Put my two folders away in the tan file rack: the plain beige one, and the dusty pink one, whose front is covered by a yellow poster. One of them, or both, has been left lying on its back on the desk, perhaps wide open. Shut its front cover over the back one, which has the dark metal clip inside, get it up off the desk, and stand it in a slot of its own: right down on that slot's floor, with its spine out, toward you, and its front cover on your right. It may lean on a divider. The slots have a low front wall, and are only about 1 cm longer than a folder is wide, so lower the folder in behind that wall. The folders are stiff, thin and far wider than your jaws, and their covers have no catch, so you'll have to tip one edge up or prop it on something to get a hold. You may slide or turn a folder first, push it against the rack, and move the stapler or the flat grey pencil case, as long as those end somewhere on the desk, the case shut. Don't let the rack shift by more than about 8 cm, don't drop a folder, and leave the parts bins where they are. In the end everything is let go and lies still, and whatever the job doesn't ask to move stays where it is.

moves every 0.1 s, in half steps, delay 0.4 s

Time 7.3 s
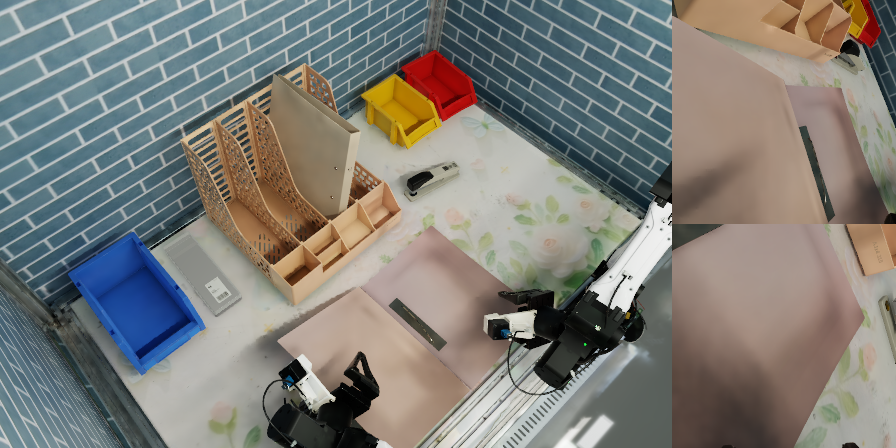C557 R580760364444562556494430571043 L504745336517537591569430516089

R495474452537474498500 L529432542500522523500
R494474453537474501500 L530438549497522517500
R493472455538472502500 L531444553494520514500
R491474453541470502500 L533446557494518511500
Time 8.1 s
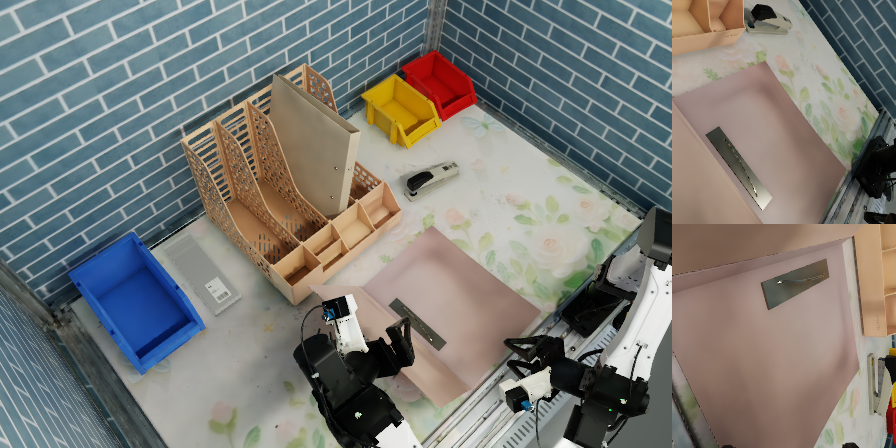C557 R580761343435555552476419554043 L522726346543541580578438490089

R487488460531474504500 L521460557500506506500
R481502468528478503500 L520468558500502503500
R474514475528478503500 L528470567500502500500
R469526474530478505500 L541468580499504499500
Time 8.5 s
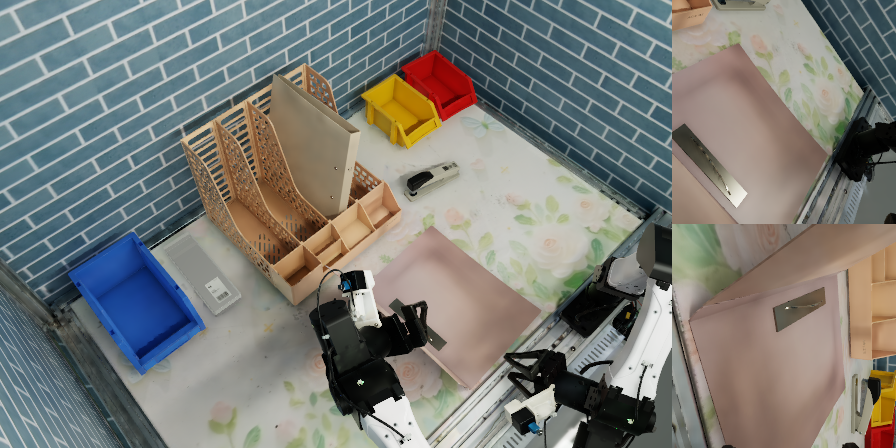C557 R579761336429549550470414542043 L531722353554546570575435485089

R475518480525482503500 L525470570
R485504493523488503500 L521472577507494502500
R491490503517492503500 L526474583507492499500
R496484510517496503500 L539476596504494496500
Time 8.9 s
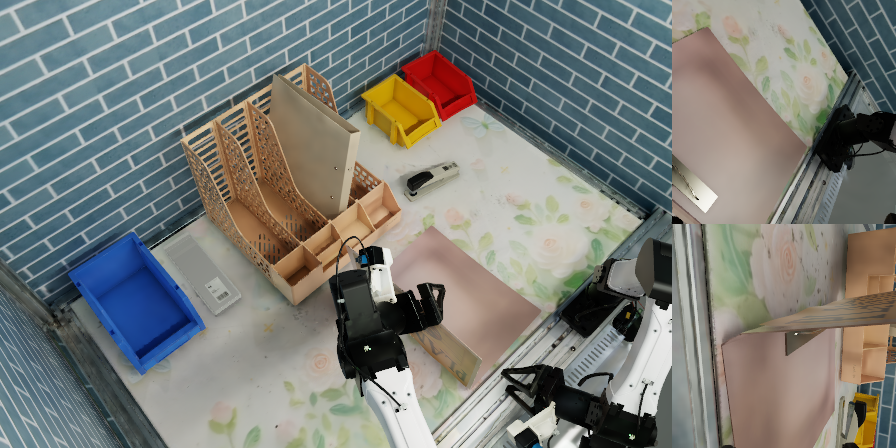C557 R577764332425546547467412534043 L537721358560549563571431485089

R497484511517496503500 L525476581509492497500
R497484511517496503500 L522482581510486499500
R495484513517496503500 L528488584509484497500
R495484513517496503500 L543494594507484496500
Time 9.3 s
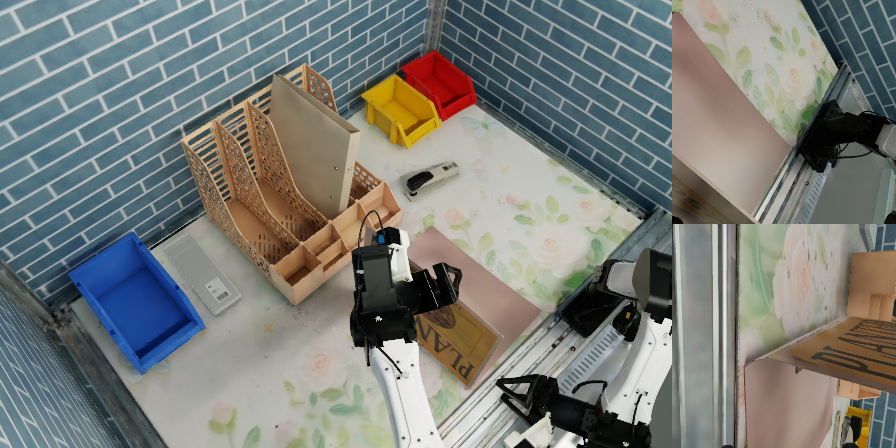C557 R576768329423545545465411529043 L547722367565551556567427488089

R495484513517496503500 L543504589507484496500
R497484511517496503500 L538508580507482499500
R497488511516498502500 L517498553508486500500
R498492510511498500500 L502492531508492503500
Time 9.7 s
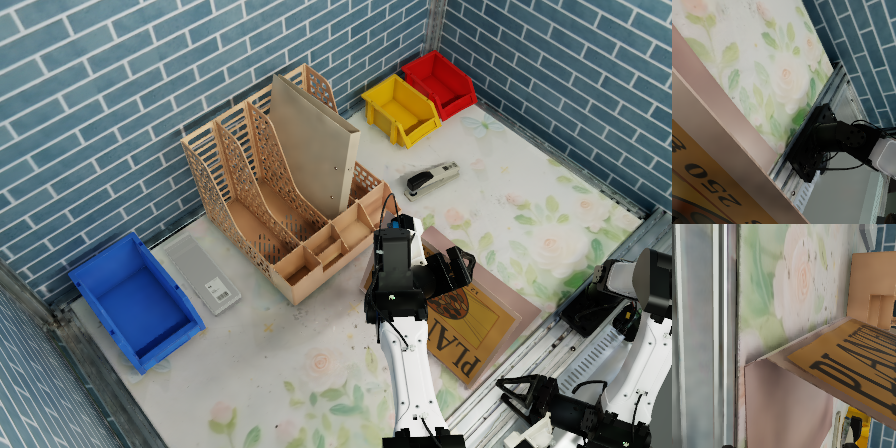C557 R576768329423545545465411529043 L553724373567552554565424493089

R500496506508500500500 L469482505506492503493
L447480485501492501493
L430476465497494500500
L447476471
